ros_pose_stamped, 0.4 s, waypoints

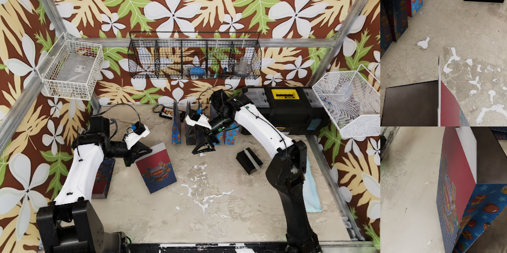R 338 52 222, -34 80 -49, 94 24 -25, 95. L 309 211 216, 29 -79 -54, -90 -42 12, 2. Camera -107 68 878, 62 -1 -78, -1 -100 0
right_pose: {position: {x: 0.3376, y: 0.0524, z: 0.2221}, orientation: {x: -0.576, y: -0.644, z: -0.215, w: 0.455}}
right_gripper: {position: 0.0947}
left_pose: {position: {x: 0.3089, y: 0.2110, z: 0.2164}, orientation: {x: 0.756, y: -0.448, z: 0.372, w: 0.299}}
left_gripper: {position: 0.0019}

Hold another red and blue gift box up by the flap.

right_pose: {position: {x: 0.3377, y: 0.0524, z: 0.2226}, orientation: {x: -0.576, y: -0.646, z: -0.219, w: 0.451}}
left_pose: {position: {x: 0.2846, y: 0.1873, z: 0.2404}, orientation: {x: 0.728, y: -0.505, z: 0.363, w: 0.287}}
left_gripper: {position: 0.0013}
